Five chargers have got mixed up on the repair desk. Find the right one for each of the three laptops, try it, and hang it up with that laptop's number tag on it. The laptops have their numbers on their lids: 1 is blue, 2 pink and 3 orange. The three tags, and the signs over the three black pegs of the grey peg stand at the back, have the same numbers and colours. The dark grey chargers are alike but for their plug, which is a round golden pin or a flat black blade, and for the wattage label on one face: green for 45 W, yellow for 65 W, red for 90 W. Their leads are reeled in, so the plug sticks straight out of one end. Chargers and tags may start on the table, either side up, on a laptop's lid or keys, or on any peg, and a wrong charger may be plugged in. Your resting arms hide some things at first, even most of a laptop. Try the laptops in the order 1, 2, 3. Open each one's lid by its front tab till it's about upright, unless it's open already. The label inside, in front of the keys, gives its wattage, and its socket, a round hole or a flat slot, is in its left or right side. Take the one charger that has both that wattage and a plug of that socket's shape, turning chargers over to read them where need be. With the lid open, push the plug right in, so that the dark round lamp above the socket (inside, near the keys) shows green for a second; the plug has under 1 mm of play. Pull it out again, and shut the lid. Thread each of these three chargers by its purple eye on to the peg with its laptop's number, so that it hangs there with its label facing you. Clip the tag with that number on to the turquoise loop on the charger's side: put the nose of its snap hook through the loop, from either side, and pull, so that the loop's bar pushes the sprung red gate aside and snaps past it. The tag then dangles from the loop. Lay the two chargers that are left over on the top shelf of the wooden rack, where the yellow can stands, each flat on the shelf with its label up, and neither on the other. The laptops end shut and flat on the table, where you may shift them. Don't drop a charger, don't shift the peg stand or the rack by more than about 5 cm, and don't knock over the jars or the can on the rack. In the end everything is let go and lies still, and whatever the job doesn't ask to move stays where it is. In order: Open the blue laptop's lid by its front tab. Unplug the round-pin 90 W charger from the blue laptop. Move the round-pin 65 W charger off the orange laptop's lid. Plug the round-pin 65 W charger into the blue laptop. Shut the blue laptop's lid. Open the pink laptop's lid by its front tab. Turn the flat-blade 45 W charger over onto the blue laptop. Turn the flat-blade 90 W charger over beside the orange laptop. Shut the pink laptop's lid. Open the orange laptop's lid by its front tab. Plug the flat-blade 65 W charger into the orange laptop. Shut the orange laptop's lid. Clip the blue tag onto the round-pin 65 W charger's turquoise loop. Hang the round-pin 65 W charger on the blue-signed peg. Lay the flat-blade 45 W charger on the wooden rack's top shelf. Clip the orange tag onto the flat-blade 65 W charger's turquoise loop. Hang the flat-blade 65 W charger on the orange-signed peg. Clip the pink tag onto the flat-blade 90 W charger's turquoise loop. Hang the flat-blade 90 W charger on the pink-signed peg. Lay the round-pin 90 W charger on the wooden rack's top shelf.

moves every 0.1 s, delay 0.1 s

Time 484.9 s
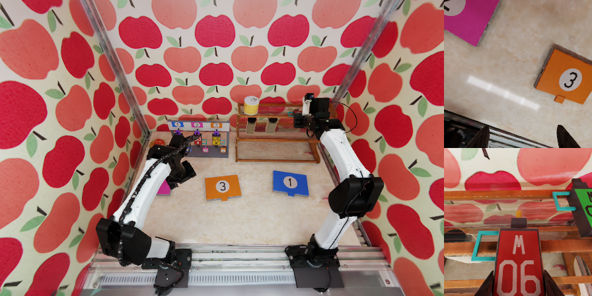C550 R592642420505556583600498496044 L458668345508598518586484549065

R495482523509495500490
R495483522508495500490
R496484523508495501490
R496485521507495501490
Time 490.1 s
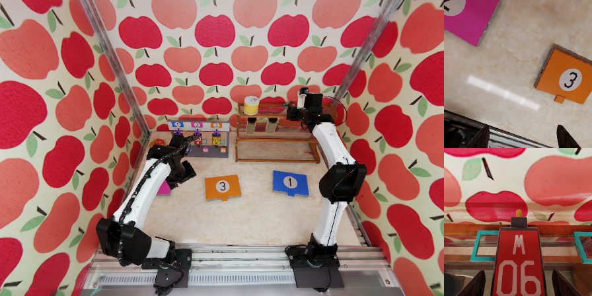C550 R591643436501549587600499500067 L458668345508598518586484549065

R500502496
R500502497
R500502498
R500502499
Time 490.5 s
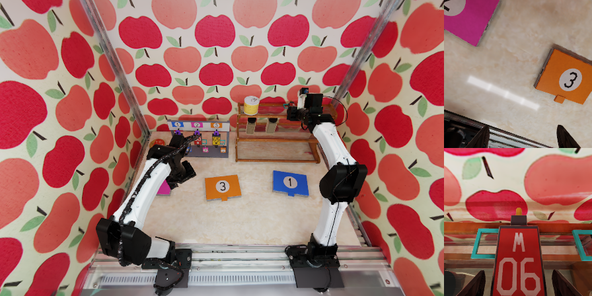C550 R591643435501549587600499500067 L458668345508598518586484549065

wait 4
R498494491
R497487483
R497472468
R497457457
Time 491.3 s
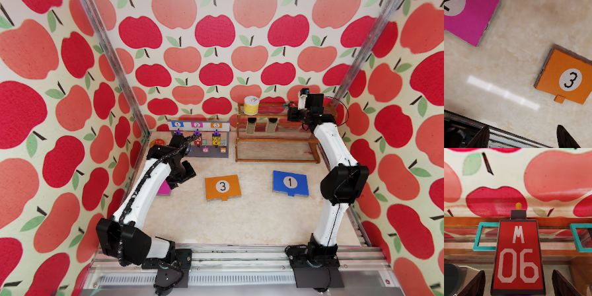C550 R591642432501552586600499499067 L458668345508598518586484549065

R497455459
R497461466
R497482482
R497500495
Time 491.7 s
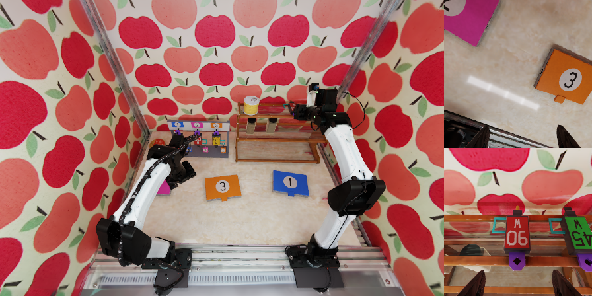C550 R591628418501549587600499499067 L458668345508598518586484549065

R497505503
R496503505
R496501506
R496500506
